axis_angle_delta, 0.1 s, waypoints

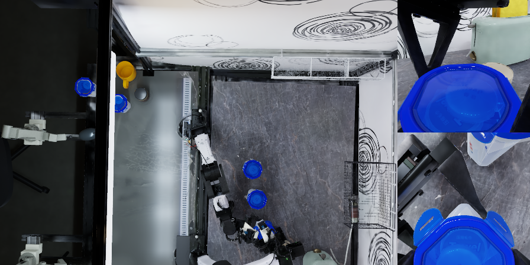R 312 -159 151, -19 30 -93, 86 51 0, 85. L 298 -158 112, 96 -25 -9, -25 -97 -5, 88. Camera 23 256 2016, -1 2 -100, 100 2 -1

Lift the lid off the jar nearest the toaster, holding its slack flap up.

right position: 0.0 -0.3 -0.4; rotation: -0.53 -0.27 0.80 1.2; gripper: 8.0
left position: -0.5 -0.2 0.8; rotation: -0.83 -0.30 0.46 2.2; gripper: 8.8
